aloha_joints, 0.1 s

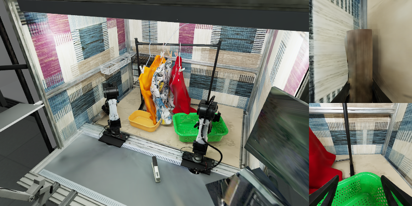R joints 0 85 12 70 2 2, 370 -311 153, 100 -4 -6, -4 -100 -3, 90. L joints 40 80 17 19 -17 57, 207 540 29, 34 67 -67, -3 -70 -71, 37. Camera -884 -374 969, 78 33 -53, 39 -92 0
[0.697, 1.395, 0.305, 0.325, -0.298, 0.989, 0.41, 0.001, 1.479, 0.215, 1.229, 0.034, 0.033, 1.00]

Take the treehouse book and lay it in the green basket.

[0.682, 1.285, 0.326, 0.213, -0.324, 0.981, 0.30, 0.060, 1.313, 0.169, 1.110, 0.051, 0.030, 1.00]
